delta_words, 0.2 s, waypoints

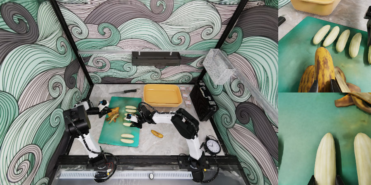R -60 864 397, -73 68 -1, 3 5 100, 24. L -234 796 488, 82 46 34, 37 2 -93, 15. Camera 892, 0 76 65, 100 0 0

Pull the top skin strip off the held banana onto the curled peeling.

R up 11 away 10 tipaway 1 cw 3 tipleft 1 close 2 L left 14 down 27 away 9 tipnear 2 ccw 2 tipleft 2 close 2
